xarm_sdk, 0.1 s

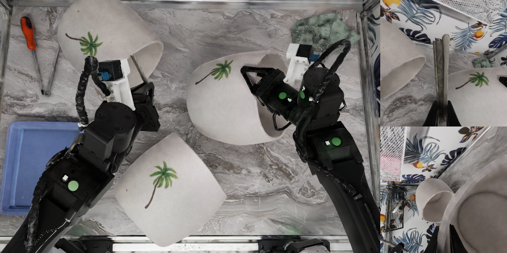R 433 -133 265, 68 58 -44, -14 -49 -86, 12. L 382 81 306, 81 -30 -50, -10 -92 39, 11. Camera 199 5 902, 17 -2 -98, 0 -100 2
right.set_servo_cartesian([433.2, -133.1, 264.8, -117.2, -14.5, -42.3])
right.set_gripper_position(112)
left.set_servo_cartesian([382.2, 80.8, 306.4, 142.5, -50.5, 24.3])
left.set_gripper_position(97)

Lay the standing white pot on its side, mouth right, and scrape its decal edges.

right.set_servo_cartesian([434.9, -118.9, 294.7, -102.9, -12.2, -41.0])
right.set_gripper_position(0)
left.set_servo_cartesian([390.7, 71.0, 308.1, 140.5, -49.8, 26.3])
left.set_gripper_position(0)
